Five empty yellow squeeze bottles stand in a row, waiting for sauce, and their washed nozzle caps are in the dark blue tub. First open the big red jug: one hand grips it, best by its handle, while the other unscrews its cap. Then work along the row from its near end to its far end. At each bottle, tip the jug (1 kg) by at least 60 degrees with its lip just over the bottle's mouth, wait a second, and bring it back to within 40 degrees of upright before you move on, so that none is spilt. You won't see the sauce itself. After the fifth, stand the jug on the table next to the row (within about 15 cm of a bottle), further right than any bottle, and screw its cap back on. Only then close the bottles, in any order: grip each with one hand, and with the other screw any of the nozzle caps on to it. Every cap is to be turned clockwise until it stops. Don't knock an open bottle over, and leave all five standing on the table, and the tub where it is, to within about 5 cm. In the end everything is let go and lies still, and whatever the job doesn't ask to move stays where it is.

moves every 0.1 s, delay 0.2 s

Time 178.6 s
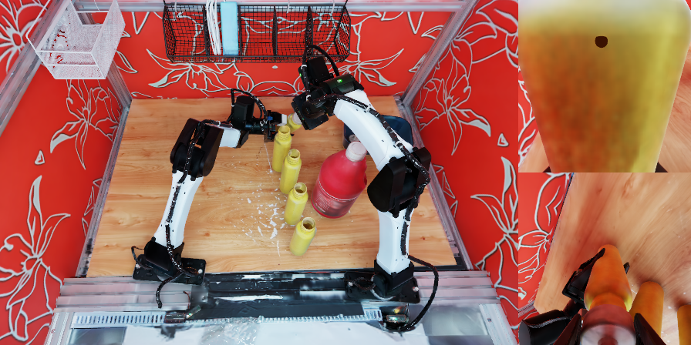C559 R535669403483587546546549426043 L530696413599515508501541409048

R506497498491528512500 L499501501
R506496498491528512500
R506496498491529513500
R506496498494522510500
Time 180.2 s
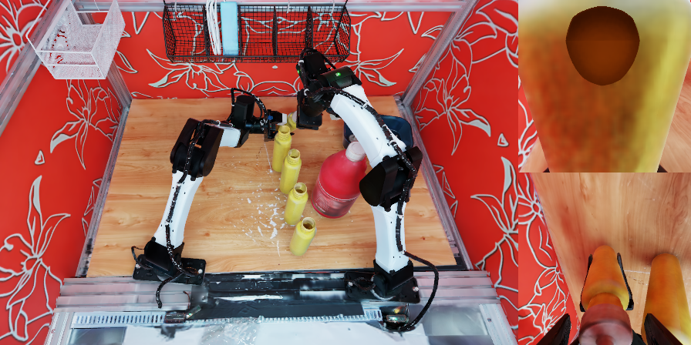C559 R536670401486590541499541409061 L530696414598515509502542409048

R521476490502488495500 L500502499
R531480495502482492500
R537487499502478490500
R539494504502475489500
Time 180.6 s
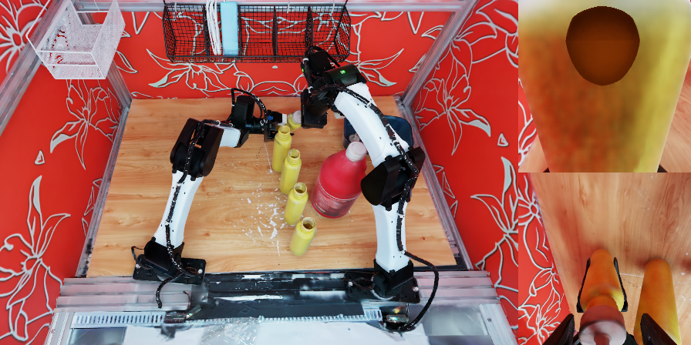C559 R540669400487592538505539408055 L530696413598516509501541409048

R538499507503473488500
R525499504503477491500
R523506505501477490500 L494497498496500497500
R524512507500477490500 L489493497492501495500
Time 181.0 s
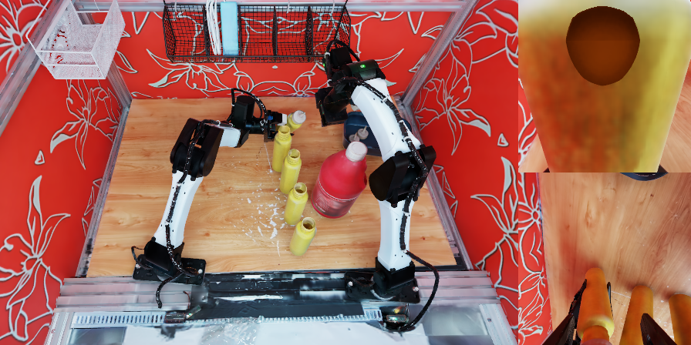C559 R554669403489593535526536411055 L530696413598516509501541409048

R521512507500480491500 L489492495492502495500
R527520511499480490500 L482488496490503493500
R529524512498478489500 L476486497487503491500
R523523511499480491500 L477487496488503491500
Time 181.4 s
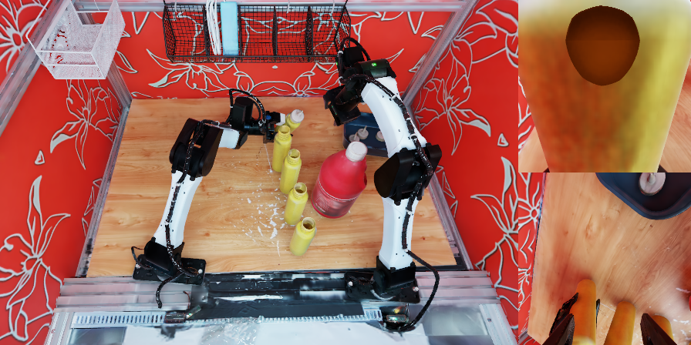C559 R562671406491594533545534417055 L529696412599514508502535406048

R526523512499479490500 L475489496487503491500
R527522514500478490500 L475490494487503492500
R523520514500480491500 L479492494488503493500
R526523516500480490500 L477494494488502493500
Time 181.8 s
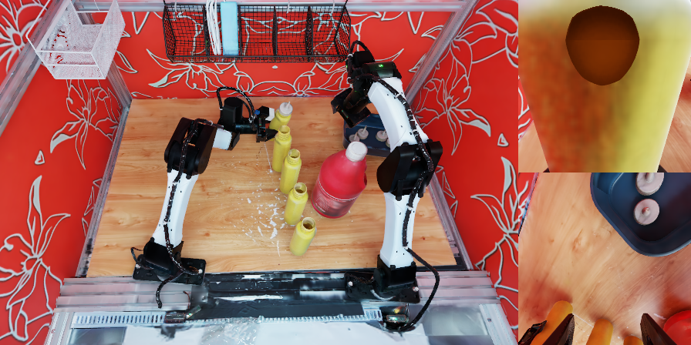C559 R571678409494595529561527425055 L521693412600507506505523403048

R529521517501479490500 L475494494487502492500
R526515517503480491500 L477497494488502493500
R530515518503480490500 L477504496489502494500
R532517520503479489500 L478513496488502495500
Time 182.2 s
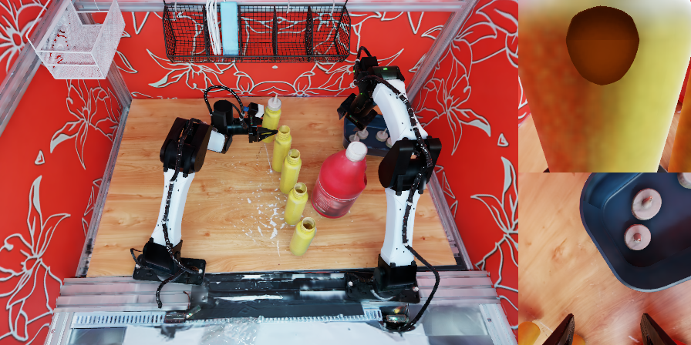C559 R579686411496597524575519437055 L515691411600500505505511401048

R527516518503480489500 L482521495488501496500
R527517517502481489500 L488531497489500498500
R525515515502482490500 L493535499491499500500
R523513515503484491500 L496534501493499501500
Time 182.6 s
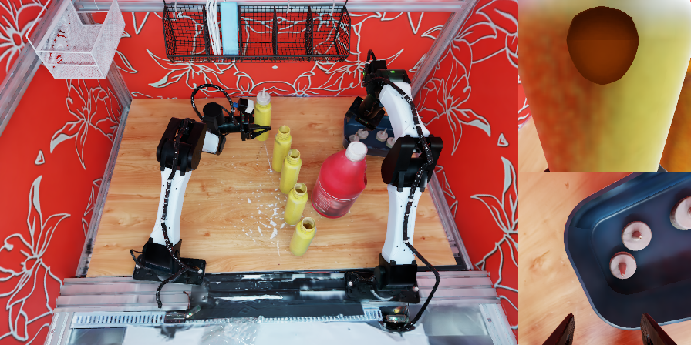C559 R588692415499597524586513450055 L509688411600494505505505400048

R521511514503486492500 L496532502494498502500
R516507512503489493500 L496530503494498502500
R512507511502491494500 L496528502495498501500
R510506511502492494500 L496527502494498501500
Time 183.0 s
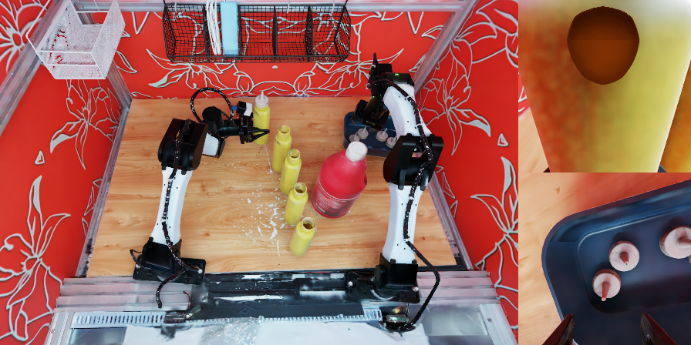C559 R595697418502597524593507464055 L508691411600494505505502400048

R510505510503493495500 L496527502494498501500
R511505508502494495500 L496525502495498501500
R512505508502495495500 L496525502495498501500
R511507507501495495500 L497521502495498501500
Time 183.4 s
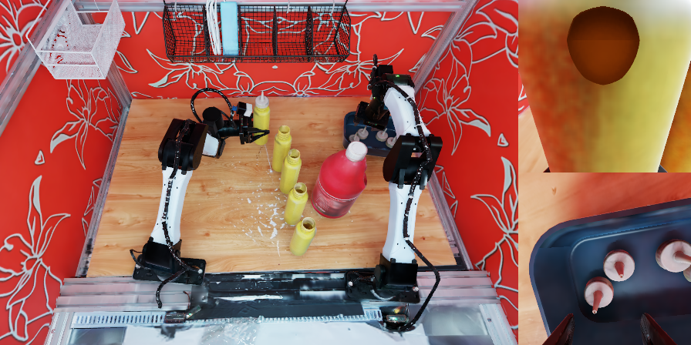C559 R597698419503597525595504470055 L508693411600495505505501400048

R509507508501495496500 L498512502497499501500
R507504508502496497500 L499503501
R505501507503497497500
R504499506503498498500
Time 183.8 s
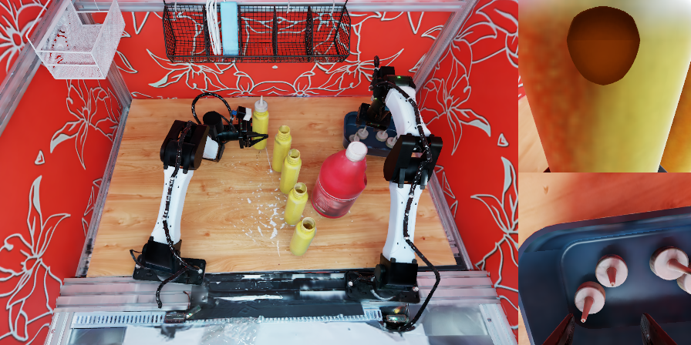C559 R600701420505597523597502474055 L507698411600496506506497400048

R503499506503499498500
R502499504
R502499504
R502499502
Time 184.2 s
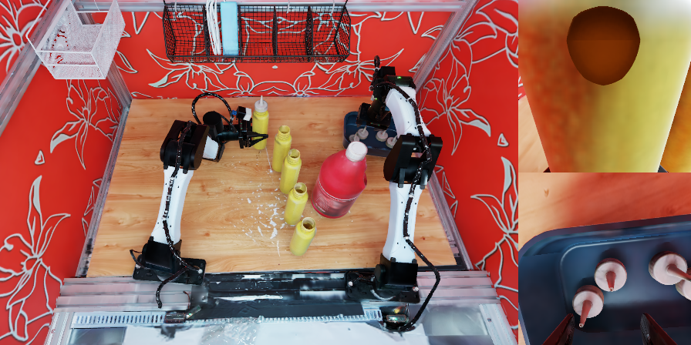C559 R600701421505597525597501475055 L507698411600496506506497400048

R501498502
R501497501
R500495501
R500495501
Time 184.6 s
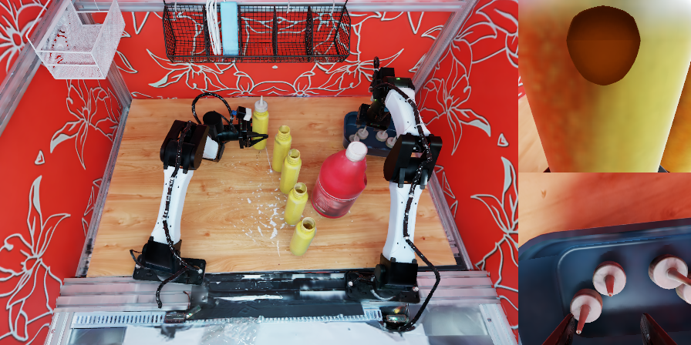C559 R600702421506597525597500475055 L507698411600496506506497400048

R500495500
R500495500
R500496500
R500496500 L501498501501499499500
R500496500 L503498501501499498500
R500496500 L503500501
R500496500 L504502500
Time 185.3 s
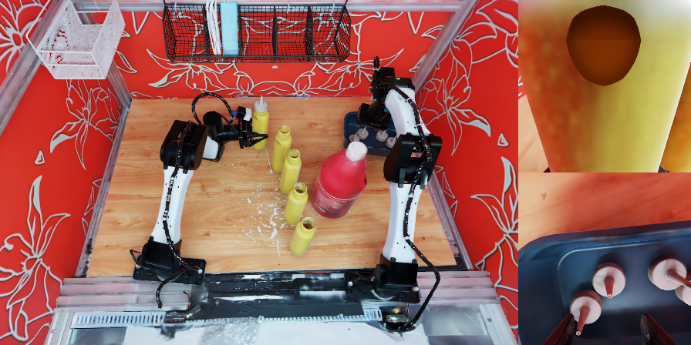C559 R601702422506596526597500475055 L507698411600496507506497400048

R500496500 L505505500
R500496500 L505507499
R500496500 L504508499499501499528
R500498499 L504507499499501499528
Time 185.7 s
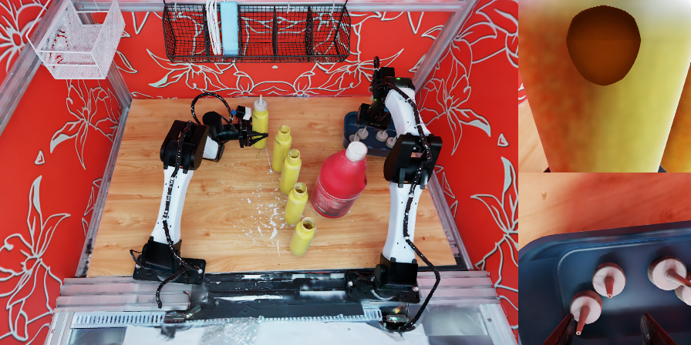C559 R601701422506596526597500475055 L507698412600495508507498400048

R500499499 L504506500500501499516
L504506499
L504506500
R500504499 L504507499
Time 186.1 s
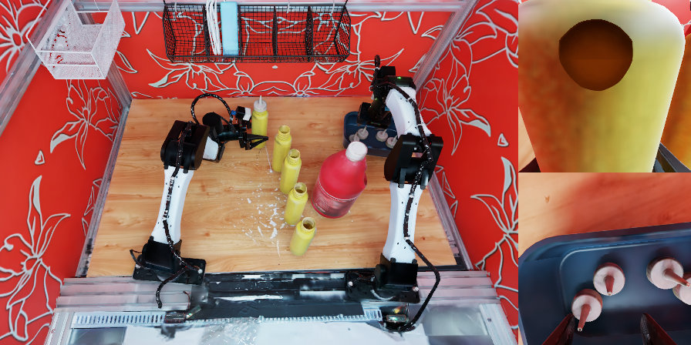C559 R601700422506596527597501475055 L507698412600494507507499400075

R500504499 L495507498498501501500
R500504499 L487505496499502503500
R500504499 L474502493500502504500
R500503499 L462502490499502505500
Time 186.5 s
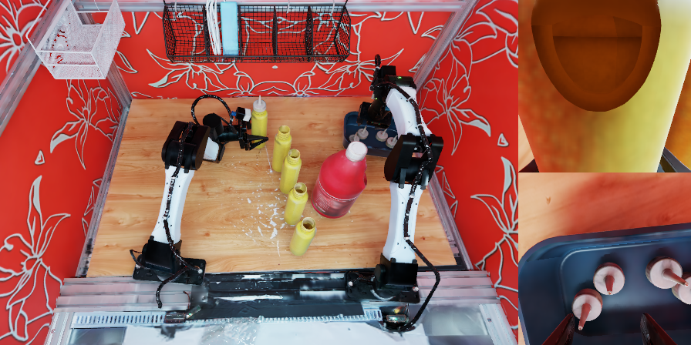C559 R601700422506596527597501475055 L507699412600494508507498400075

R500502500 L465494492501502504500
L469482483506501502500
L475478471510500502500
L478479466511500502500
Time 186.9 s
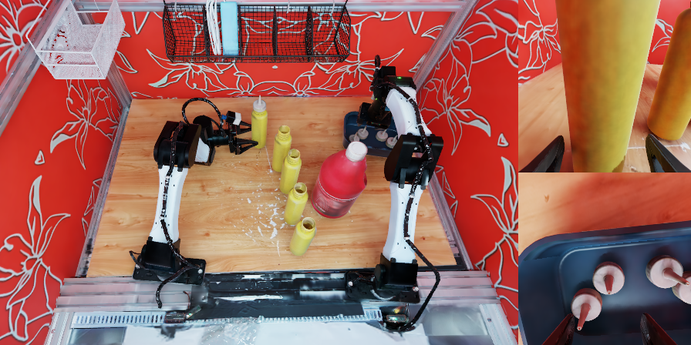C559 R601700421506596526597500475055 L496704411599499510510493401075

L489481462511498502500
L497482461511496501500
L501485463509495501500
L514486471508495501500
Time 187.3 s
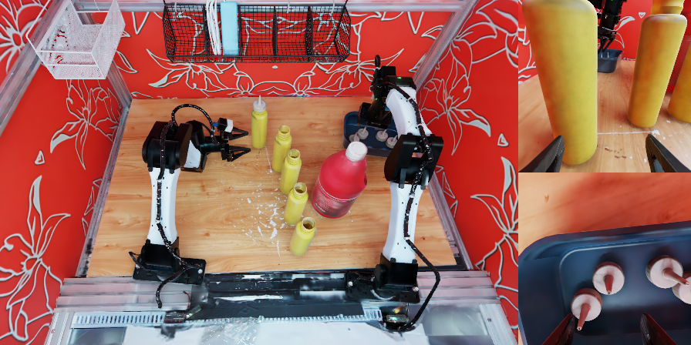C559 R601700421506596526597500475055 L491702398599501513513496401075

L524486479507496501500
L529487482506497501500
L524488486505497501500
L518488492504498501500
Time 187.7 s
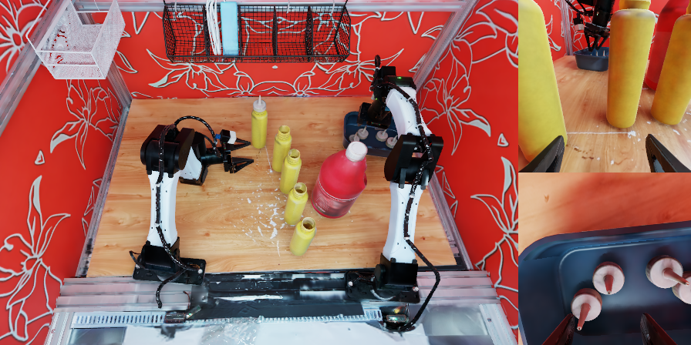C559 R601700421506596526597500475055 L497702388599503516516497401075

L514488496504499500500
L513488497503500500500
L511489497503501500500
L511489497502502500500
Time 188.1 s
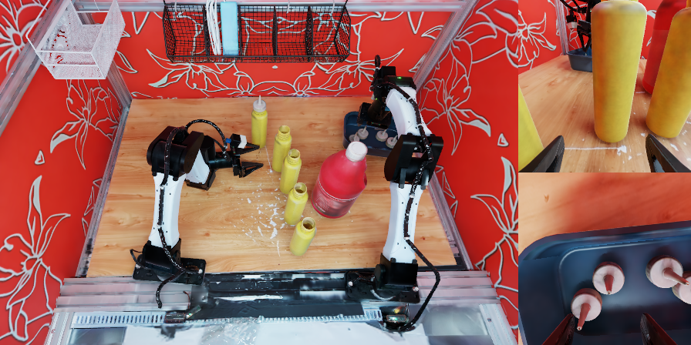C559 R601700421506596526597500475055 L502702386598504517517497402075

L510488497502503499500
L510488498502503499500
R499502500 L510489497501503499500
R499502500 L508491497
